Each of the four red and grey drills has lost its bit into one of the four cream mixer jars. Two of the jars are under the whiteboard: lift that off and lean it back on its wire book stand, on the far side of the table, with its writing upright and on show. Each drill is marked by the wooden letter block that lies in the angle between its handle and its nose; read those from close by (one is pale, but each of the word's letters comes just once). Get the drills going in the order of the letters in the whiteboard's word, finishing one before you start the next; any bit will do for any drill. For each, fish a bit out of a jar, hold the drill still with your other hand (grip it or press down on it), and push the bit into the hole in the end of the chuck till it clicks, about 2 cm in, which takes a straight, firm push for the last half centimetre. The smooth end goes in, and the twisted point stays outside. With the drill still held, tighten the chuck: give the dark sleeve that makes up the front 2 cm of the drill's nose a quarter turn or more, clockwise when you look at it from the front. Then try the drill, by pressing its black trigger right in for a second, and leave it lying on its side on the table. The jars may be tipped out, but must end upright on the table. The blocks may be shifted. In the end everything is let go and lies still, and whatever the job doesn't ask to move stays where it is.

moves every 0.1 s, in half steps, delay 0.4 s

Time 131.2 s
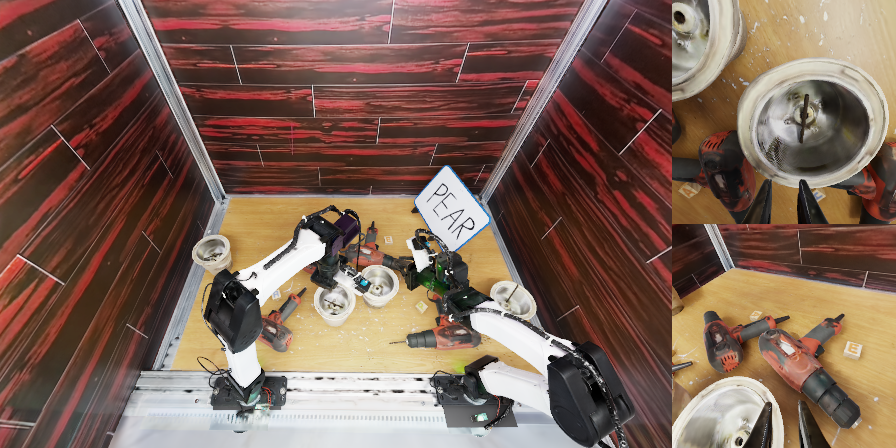C551 R546684365444536575582516554019 L497688344508600500452504412016

R513486502509504510500 L494502487504498507500
R511486501509502508500 L494502487504498507500
R513486502509502508500 L494506487503498510500
R515488501509504508500 L496504487502498508500
R509490503507502508500 L493504492504498507500
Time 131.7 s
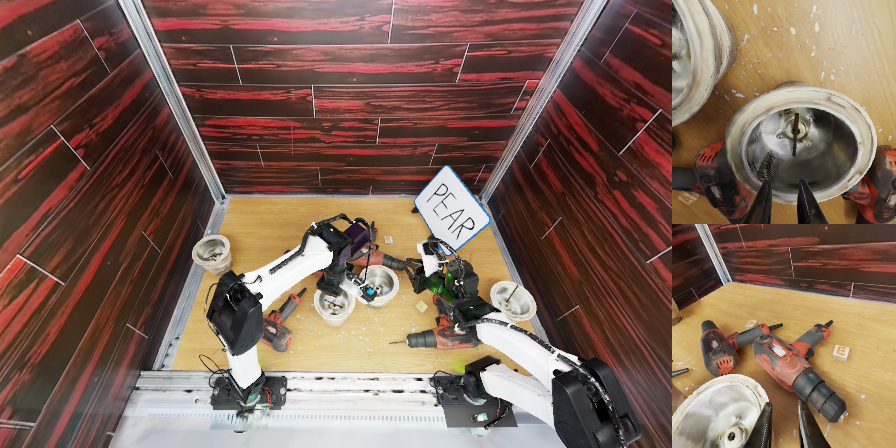C551 R550683364445529578584516553019 L500689341505600501451503413016

R502488506506500506500 L488502495502496508500
R499486509506500506500 L485502499502496508500
R499486509506500506500 L485500500504496507500
R498486507506500506500 L485500500504496507500
R498488507506500505500 L485500500504496505500
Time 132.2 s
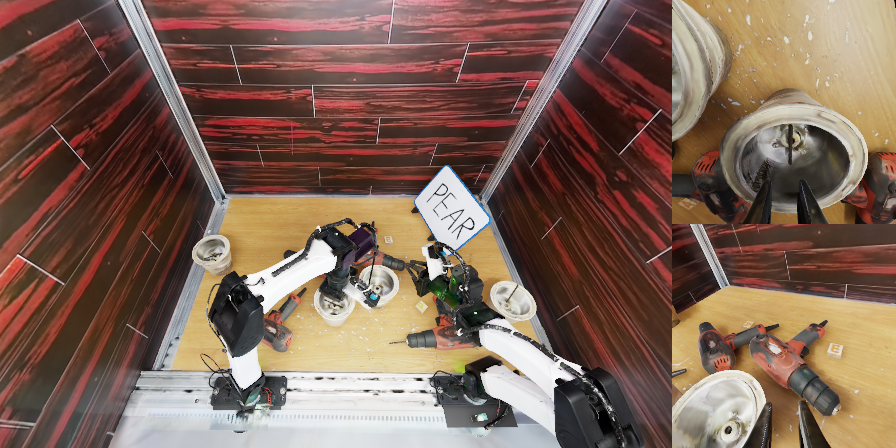C551 R553683362447527580585516551019 L502690338504600501449503414016

R498492507 L487500498502496506500
R499496504 L491498499
L496496499
L495496497
L497496497
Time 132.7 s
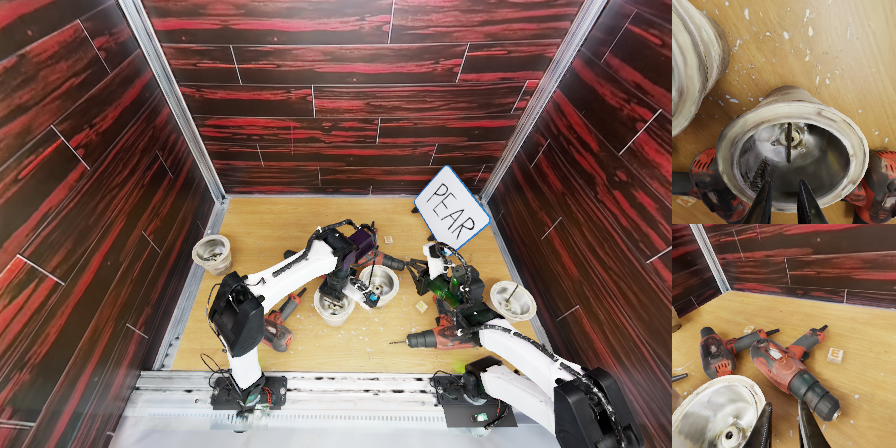C551 R553682363446524581584517551019 L501691338502600502450502413016

L499496496
L499496498
L499496498
L500496500
L502496499
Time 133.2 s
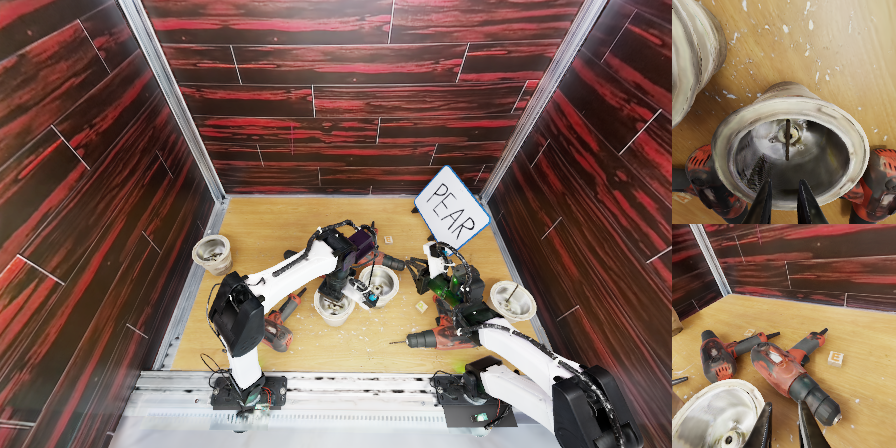C551 R553681363446523581584517551019 L500691339500600502451502413016

L502496499
L502496499
hold
hold
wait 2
L503504503501500497500
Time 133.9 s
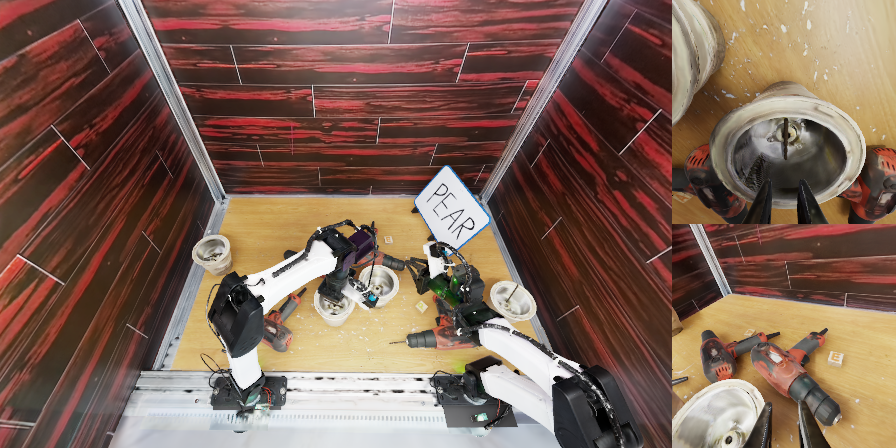C551 R553681363446523581584517551019 L500690338500600502451502413016

L506506506503500495500
L507524508503500495500
L508540512503500495500
L505554509
L505556509
L507544508
L507536510503500495500
L507532510501500496500
